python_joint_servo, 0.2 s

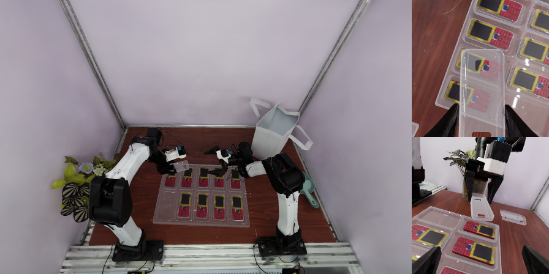R joints 22 119 56 62 -74 -14, 344 6 155, -10 100 -2, 97 10 20, 94. L joints -8 96 77 -60 27 64, 325 176 149, 10 -47 -87, -97 -25 2, 52. Camera -127 56 903, 65 -5 -76, -4 -100 3
right.servo_j([0.386, 2.085, 0.977, 1.080, -1.292, -0.238])
right.gripper.move(0.094)
left.servo_j([-0.143, 1.669, 1.349, -1.048, 0.474, 1.109])
left.gripper.move(0.052)

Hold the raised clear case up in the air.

right.servo_j([0.451, 2.136, 0.997, 1.118, -1.246, -0.038])
left.servo_j([-0.157, 1.634, 1.355, -1.106, 0.519, 1.166])
left.gripper.move(0.050)
